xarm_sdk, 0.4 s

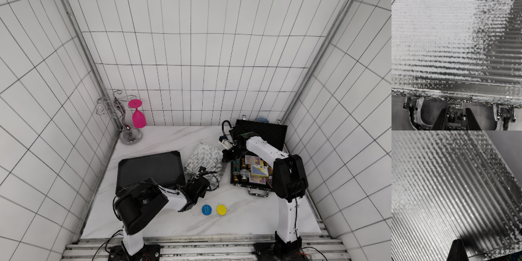R 414 -110 80, 9 39 -92, 45 -84 -31, 0. L 316 30 28, 74 -23 -63, -36 -93 -9, 20. Camera -100 76 877, 68 -3 -73, -2 -100 2
right.set_servo_cartesian([414.3, -110.2, 79.8, -161.3, -14.7, 23.6])
right.set_gripper_position(0)
left.set_servo_cartesian([316.1, 29.9, 28.2, -171.6, -50.7, -27.8])
left.set_gripper_position(182)

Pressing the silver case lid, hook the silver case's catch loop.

right.set_servo_cartesian([402.0, -114.4, 52.7, -161.7, -9.7, 23.9])
left.set_servo_cartesian([316.3, 30.3, 26.1, -172.8, -30.3, -27.9])
left.set_gripper_position(159)
